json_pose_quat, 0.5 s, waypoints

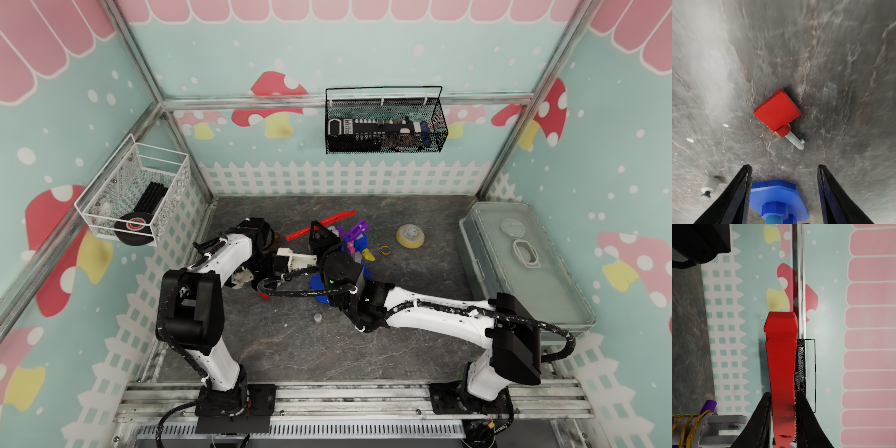R 312 91 337, 95 32 1, 0 -2 100, 17. L 312 247 62, 3 -14 -99, 98 21 0, 50. Camera -115 47 883, 63 -1 -78, -1 -100 0
{"right": {"position": [0.312, 0.091, 0.337], "rotation": [0.407, 0.417, 0.568, 0.581], "gripper": 0.017}, "left": {"position": [0.312, 0.247, 0.062], "rotation": [0.055, 0.626, 0.777, -0.046], "gripper": 0.050}}

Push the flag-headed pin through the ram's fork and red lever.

{"right": {"position": [0.313, 0.087, 0.327], "rotation": [0.412, 0.412, 0.575, 0.574], "gripper": 0.004}, "left": {"position": [0.312, 0.247, 0.061]}}
